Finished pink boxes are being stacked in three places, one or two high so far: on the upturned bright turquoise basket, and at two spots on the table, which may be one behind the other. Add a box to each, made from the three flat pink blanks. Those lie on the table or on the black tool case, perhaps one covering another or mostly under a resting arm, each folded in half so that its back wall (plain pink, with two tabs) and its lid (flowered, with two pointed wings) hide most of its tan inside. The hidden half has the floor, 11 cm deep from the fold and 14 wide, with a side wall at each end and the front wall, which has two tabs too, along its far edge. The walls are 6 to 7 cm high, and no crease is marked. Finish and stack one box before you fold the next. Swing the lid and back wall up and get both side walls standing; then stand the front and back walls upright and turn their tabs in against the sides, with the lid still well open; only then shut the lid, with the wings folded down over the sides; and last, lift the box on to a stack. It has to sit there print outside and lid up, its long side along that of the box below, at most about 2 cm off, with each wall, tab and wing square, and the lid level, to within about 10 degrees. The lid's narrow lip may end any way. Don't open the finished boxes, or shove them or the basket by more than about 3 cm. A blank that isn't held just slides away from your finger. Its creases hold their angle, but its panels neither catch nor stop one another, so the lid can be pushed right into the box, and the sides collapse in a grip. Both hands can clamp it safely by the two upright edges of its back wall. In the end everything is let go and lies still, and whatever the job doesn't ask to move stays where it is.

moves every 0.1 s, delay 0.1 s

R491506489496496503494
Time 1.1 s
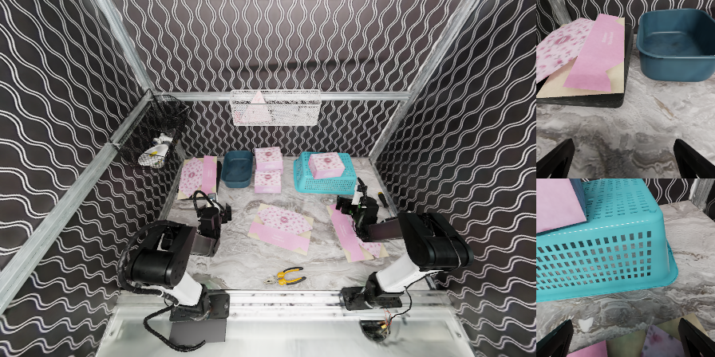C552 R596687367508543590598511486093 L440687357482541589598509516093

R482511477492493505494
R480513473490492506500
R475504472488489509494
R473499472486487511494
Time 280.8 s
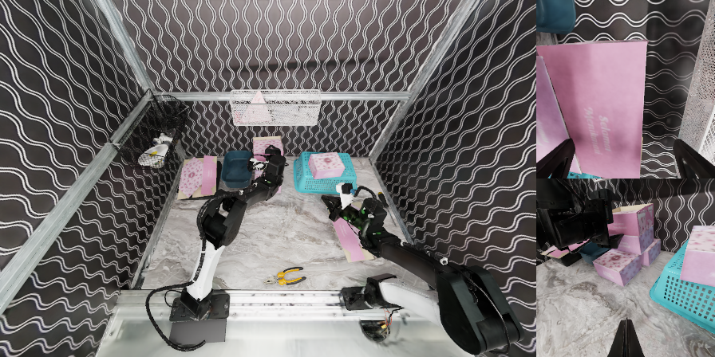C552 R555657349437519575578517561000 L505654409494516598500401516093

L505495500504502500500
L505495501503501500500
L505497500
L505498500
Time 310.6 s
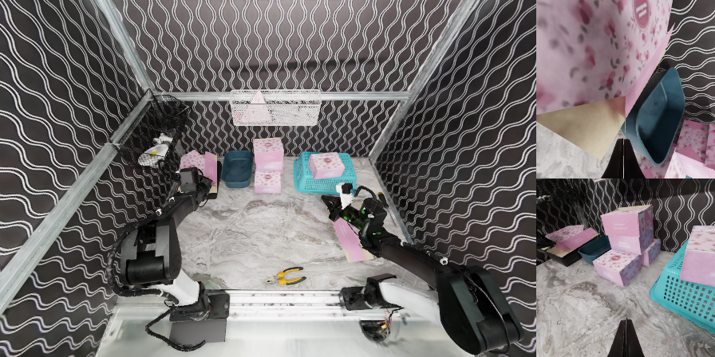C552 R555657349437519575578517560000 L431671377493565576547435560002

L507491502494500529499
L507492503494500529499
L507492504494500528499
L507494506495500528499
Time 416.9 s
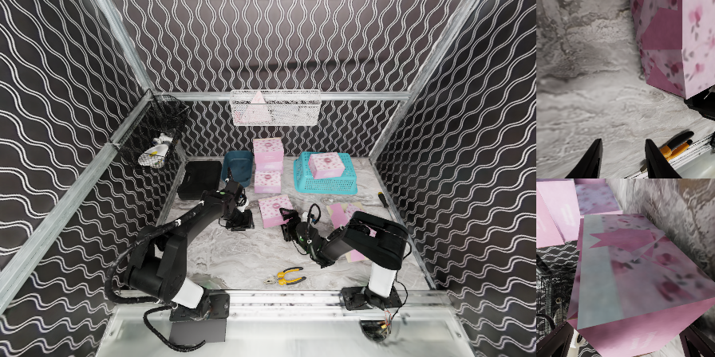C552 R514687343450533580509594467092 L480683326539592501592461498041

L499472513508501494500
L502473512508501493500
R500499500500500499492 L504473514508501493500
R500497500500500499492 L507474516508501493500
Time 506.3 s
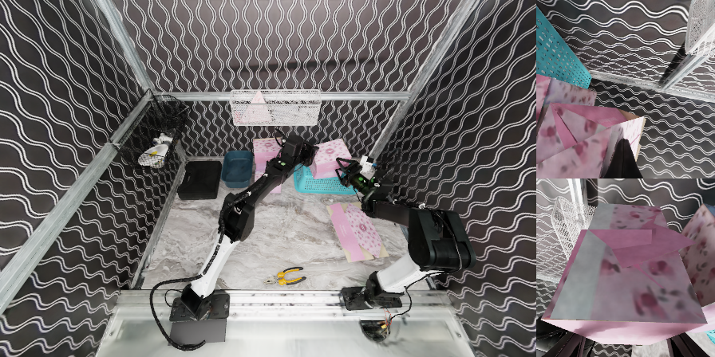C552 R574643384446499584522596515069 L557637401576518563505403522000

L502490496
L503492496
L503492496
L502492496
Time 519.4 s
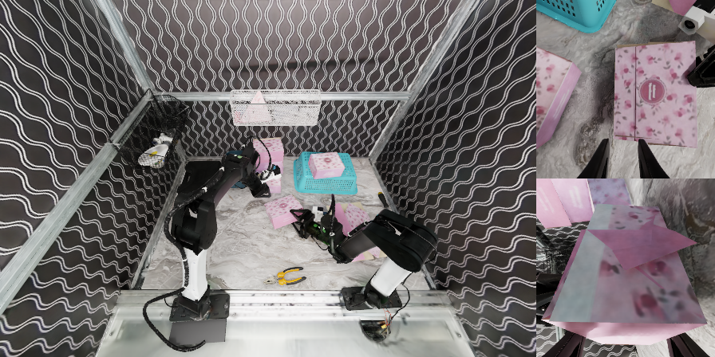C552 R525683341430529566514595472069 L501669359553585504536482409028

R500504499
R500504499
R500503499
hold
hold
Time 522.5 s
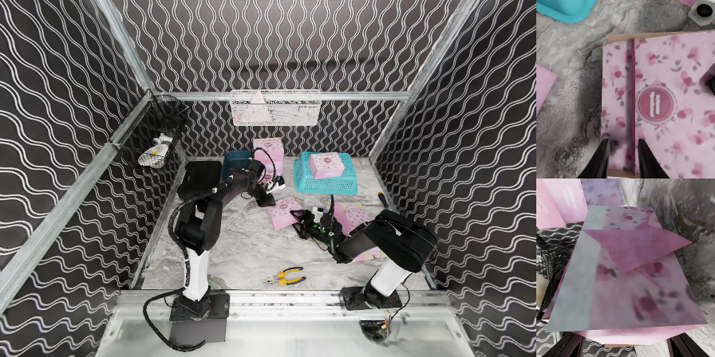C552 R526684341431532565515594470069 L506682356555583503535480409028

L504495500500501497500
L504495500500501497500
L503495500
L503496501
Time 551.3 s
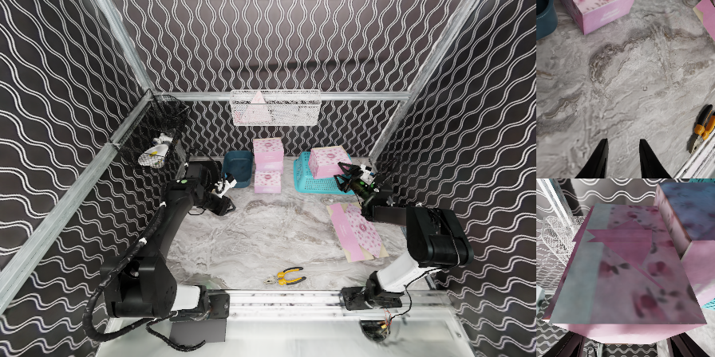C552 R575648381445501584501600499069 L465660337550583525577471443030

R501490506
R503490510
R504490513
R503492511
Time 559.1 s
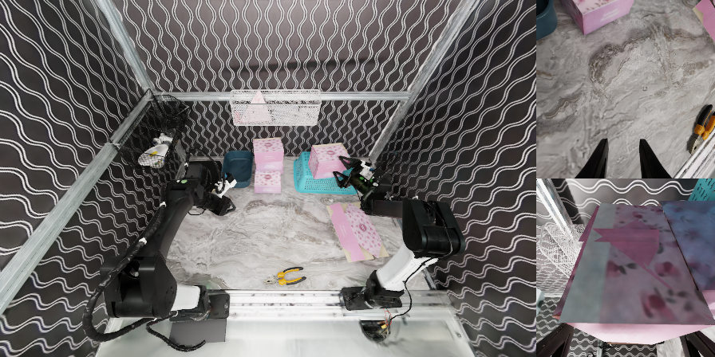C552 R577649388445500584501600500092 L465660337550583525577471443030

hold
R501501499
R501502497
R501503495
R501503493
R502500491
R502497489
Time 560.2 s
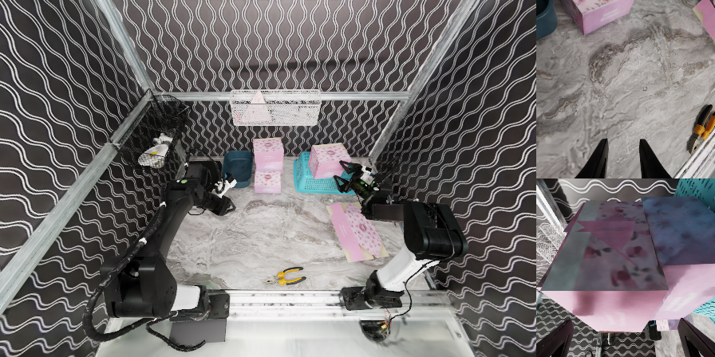C552 R578652383446503584500600497092 L465660337550583525577471443030

R501489488503499500500
R501488488
R500489490
R500489493
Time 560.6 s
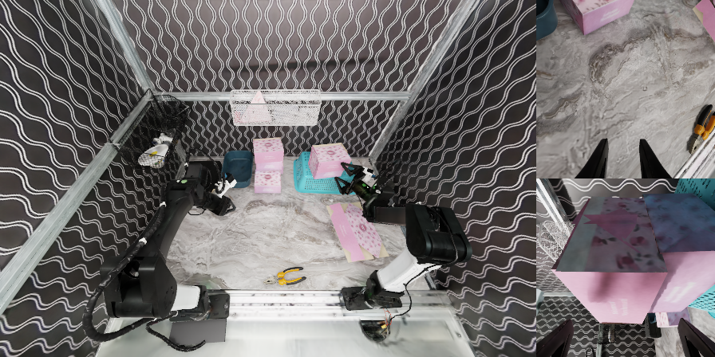C552 R578652381446502584500600498092 L465660337550583525577471443030

R499490495
R499491496
R499491497
R500491497
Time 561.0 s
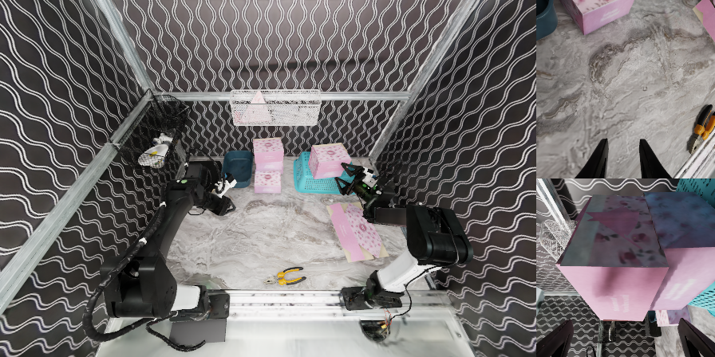C552 R578651380446502584500600498092 L465660337550583525577471443030

R500491497
R500495498
hold
hold
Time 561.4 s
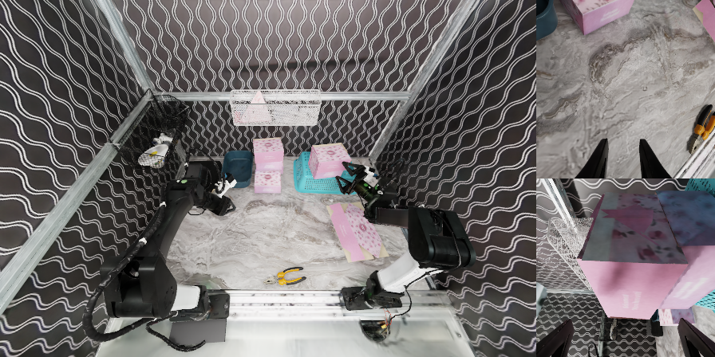C552 R578649379445500584501600501092 L465660337550583525577471443030

hold
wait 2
R503501486499500500488
R507501471499500500488
R508499467500500500493
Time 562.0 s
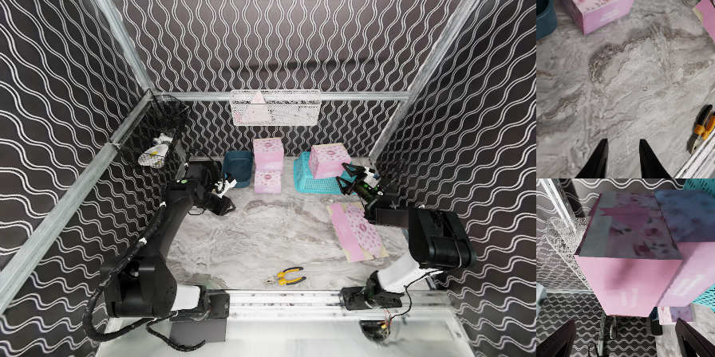C552 R578650377445501584500600499084 L465660337550583525577471443030

R508502466498498498492
R507511467495495496492
R508521463491493494500
R504522470492493494500
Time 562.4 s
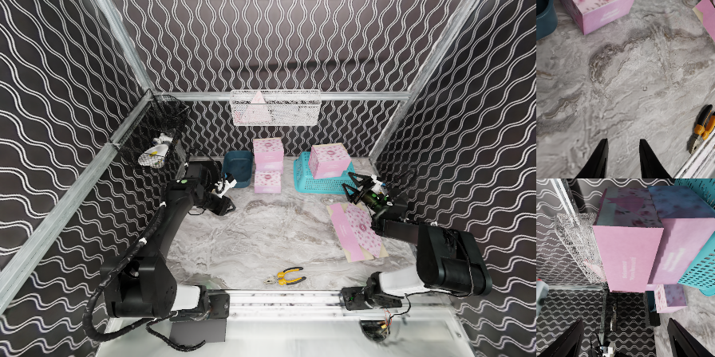C552 R582649365445502584501600498074 L465660337550583525577471443030

R502525469490492493492
R503528466489491493492
R506530459488491492500
R503526466489492494500
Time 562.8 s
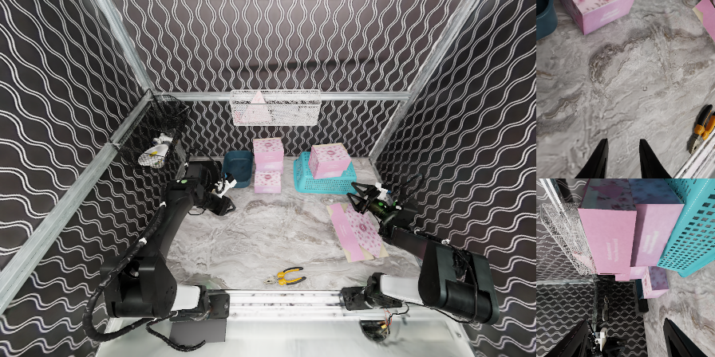C552 R585654356442511581508599492066 L465660337550583525577471443030

R500529464488490495493
R500531461487490495493
R503532455486489495500
R500524462489490496500
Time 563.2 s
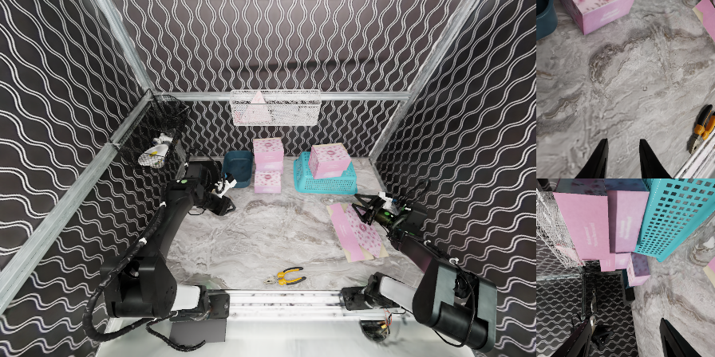C552 R588660346439522576515597483060 L465660337550583525577471443030

R498519460489489496492
R497516456490488496492
R498515451489488495495
R494513456491489498500
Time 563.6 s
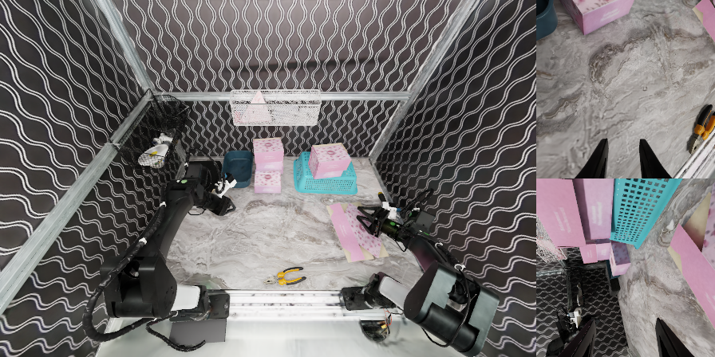C552 R592666335438534571522594474052 L465660337550583525577471443030

R492513453490488499492
R494512450489488498493
R499510448488488496500
R495505459491488497500
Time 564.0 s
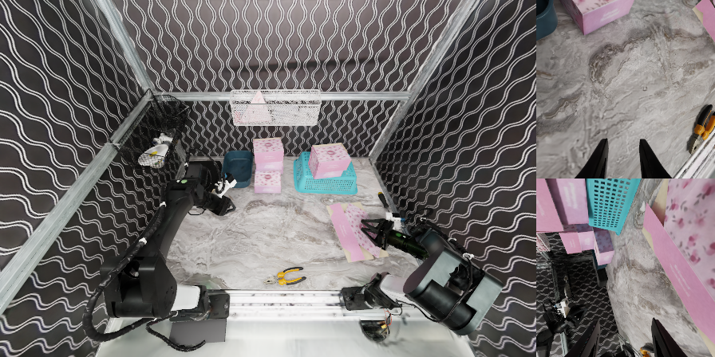C552 R594672324436543564528590467045 L465660337550583525577471443030

R495507458490487497492
R499509459490487497492
R504510459489488498500
R502507464490488499500
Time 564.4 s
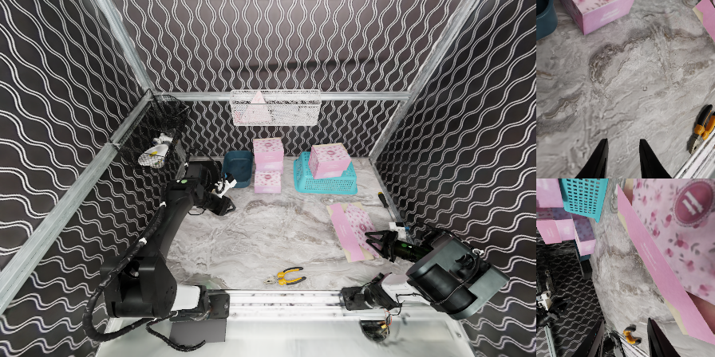C552 R597677313436552556536585462038 L465660337550583525577471443030

R500504469491488500492
R499501473491489501492
R498500476491490502500
R497498480492492504500
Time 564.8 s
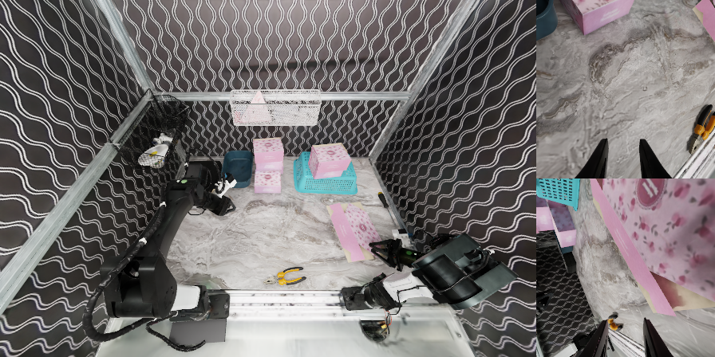C552 R600681305437561547545579459030 L465660337550583525577471443030

R495496482493493505500
R495494484493494506500
R494493485494495506500
R494493486494495506500
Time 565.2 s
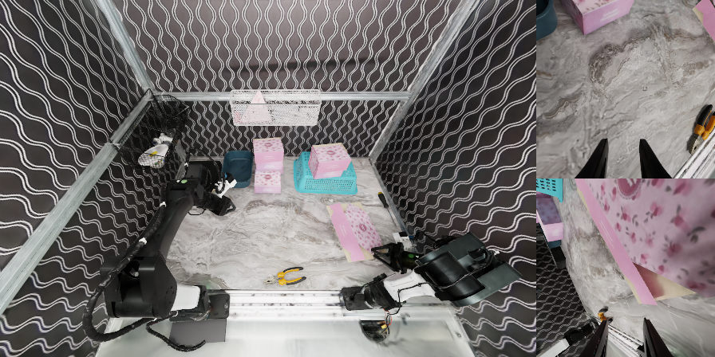C552 R602683302437565543549576458030 L465660337550583525577471443030

R494493486494495507500
R492492488494496507500
R492490491495497508500
R490488493496497508500
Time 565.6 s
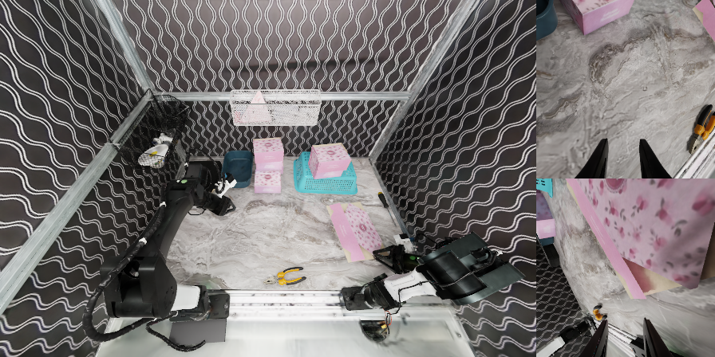C552 R603685300437567540551574456030 L465660337550583525577471443030

R490488494497498508500
R490488495497498509500
R489488495497498509500
R490488495497498508500
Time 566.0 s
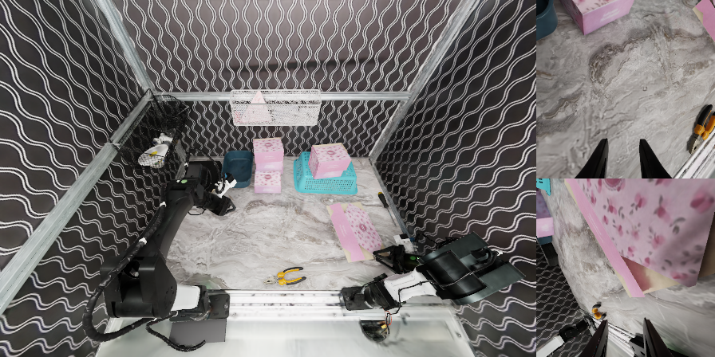C552 R603685299437567539551574456030 L465660337550583525577471443030

R490490495497499507500
R491492496498499506500
R493494497498500505500
R495496499499500503500
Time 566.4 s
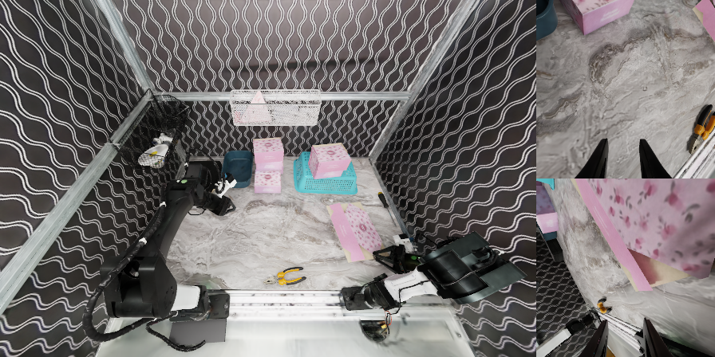C552 R601682299433564537548575456030 L465660337550583525577471443030

R498498500
hold
hold
hold
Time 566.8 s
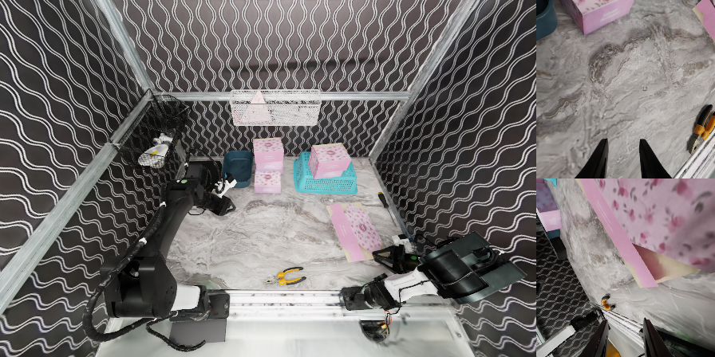C552 R600682298431563536547576455030 L465660337550583525577471443030

R504513502
R506522502
R507528503
R506529502
R505526502
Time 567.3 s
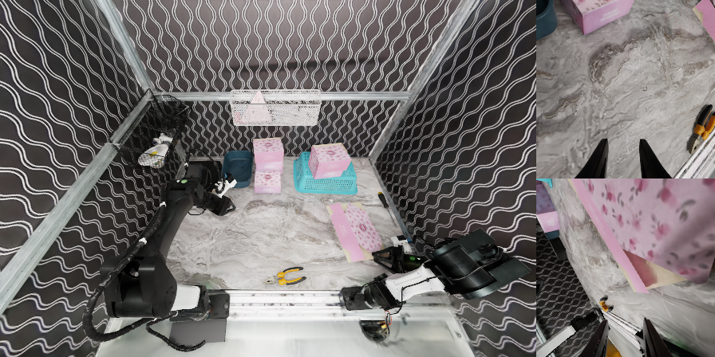C552 R602686299430562536545577454030 L465660337550583525577471443030

R504519502501500497500
R500516501
R497514500
R494514499
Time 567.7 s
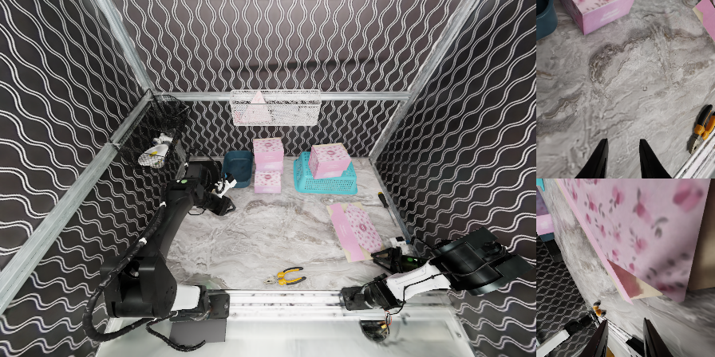C552 R603691299432563536547576455030 L465660337550583525577471443030

R494514499
R493511499
R491509500
R491506500
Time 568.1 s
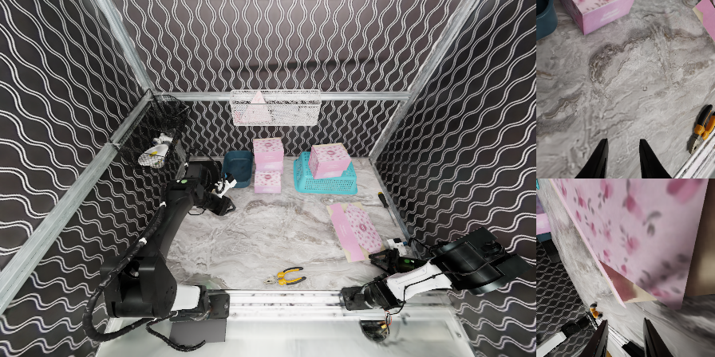C552 R601693299432563536547576455030 L465660337550583525577471443030

R494505501
R497503502
R498503502
R497502502
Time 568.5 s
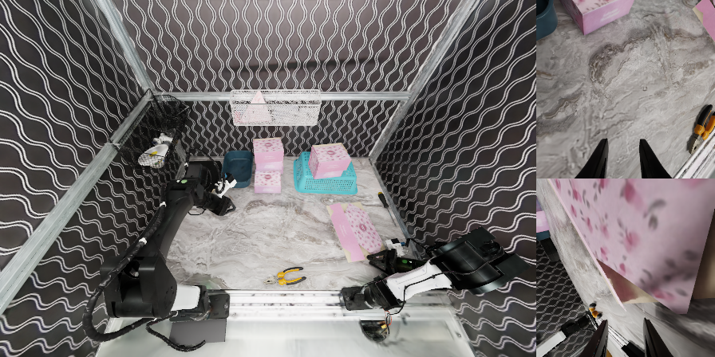C552 R600694298431563535547576455030 L465660337550583525577471443030

R497502502
R498502502
R500501502
hold
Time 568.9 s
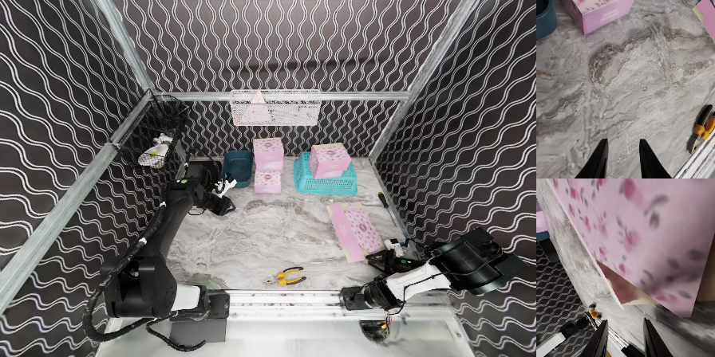C552 R600695299432564536547576455030 L465660337550583525577471443030

hold
hold
hold
hold
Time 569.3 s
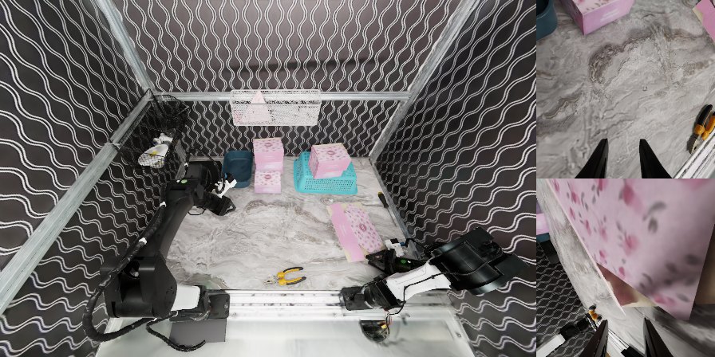C552 R600695299432564537547576455030 L465660337550583525577471443030

R497502501
R495504502
R490504505
R488502508
R487501510
R488501511
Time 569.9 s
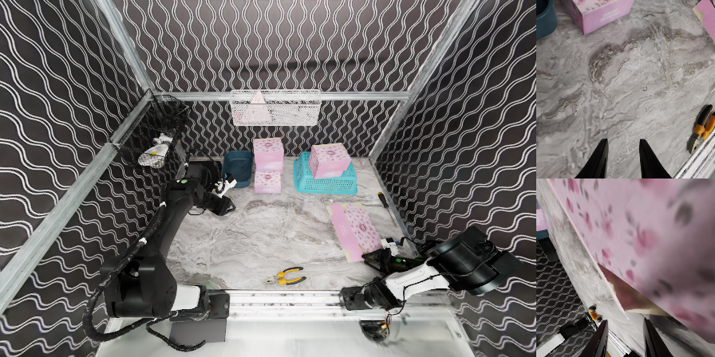C552 R596696300431564535547576455030 L465660337550583525577471443030

R489490506
R489479501
R493476501
R492478502499502503500
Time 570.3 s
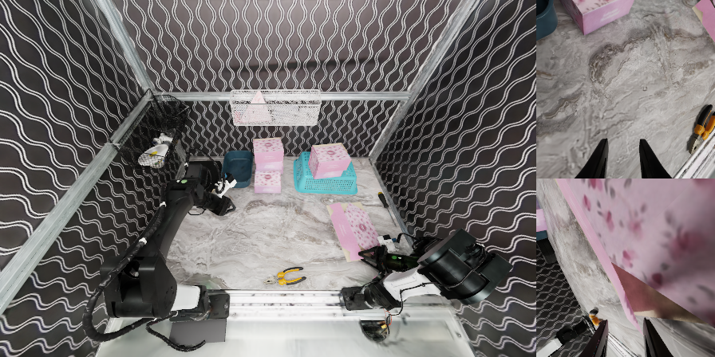C552 R593693302434566537550575457030 L465660337550583525577471443030

R492483503497501505500
R496485505498501504500
R500487507
R502490506
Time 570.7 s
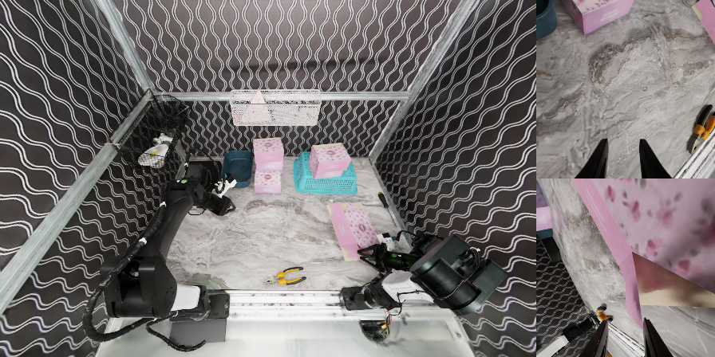C552 R590689302432564536548576456030 L465660337550583525577471443030

R502493505
R503495504
R505498502500500501494
R506500501500500500494
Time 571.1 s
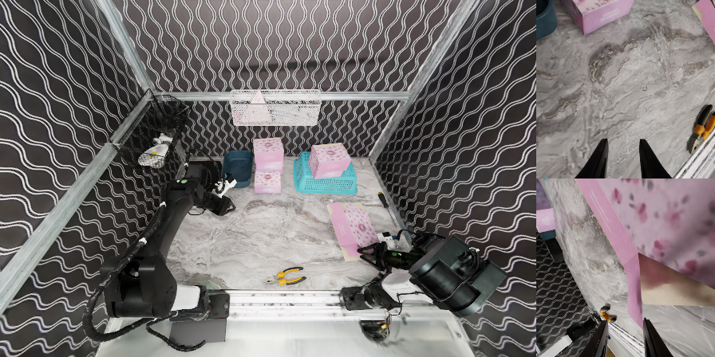C552 R590688303432564536547576455029 L465660337550583525577471443030

R507503499
R508505498
R509507497
R508506497
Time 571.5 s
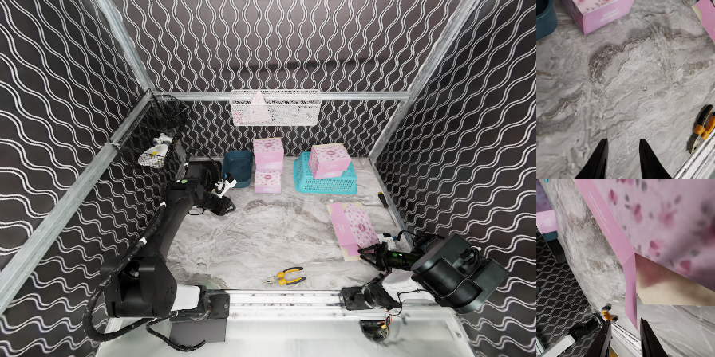C552 R591688303431562537545577454025 L465660337550583525577471443030

R506505497501498498500
R505504498501497497500
R504504498500498498500
R504504498500498498500
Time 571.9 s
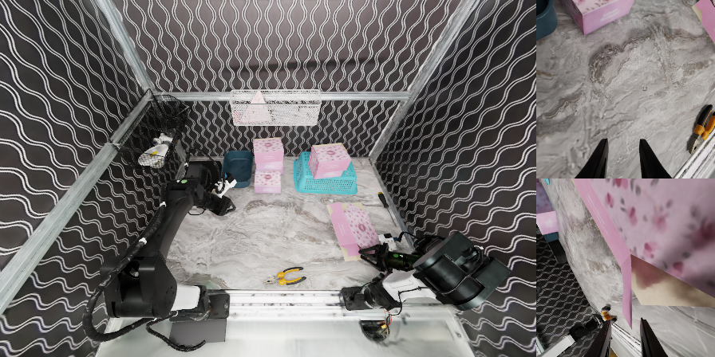C552 R591689303431562538545577454025 L465660337550583525577471443030

R504504498500498498500
R504503498
R503502499
R502501500
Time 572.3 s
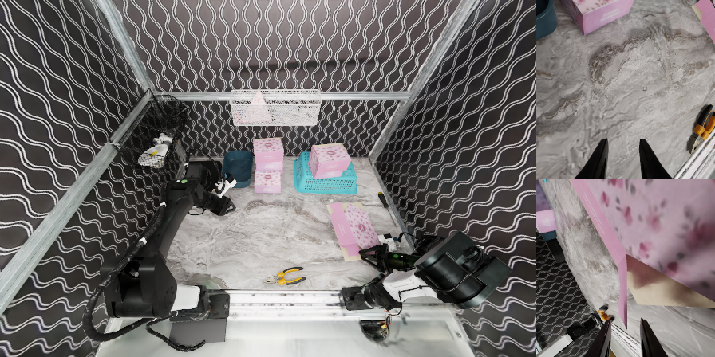C552 R592689302431563537546577455025 L465660337550583525577471443030

hold
hold
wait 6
R496500504499502506500
R492501508498503512500
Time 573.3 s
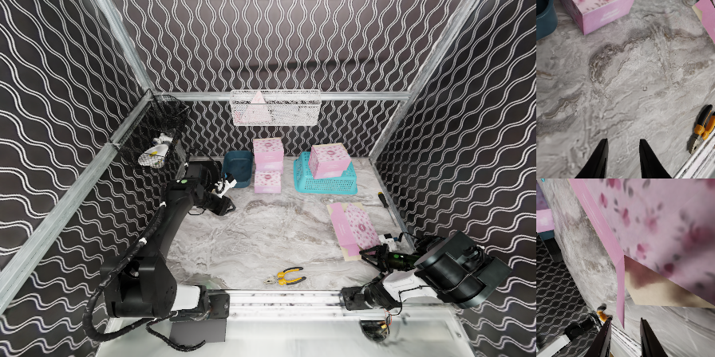C552 R592690302431563536546576455025 L465660337550583525577471443030

R489502511498505516500
R489501512499506517500
R492500511500507513500
R493498507501506503483
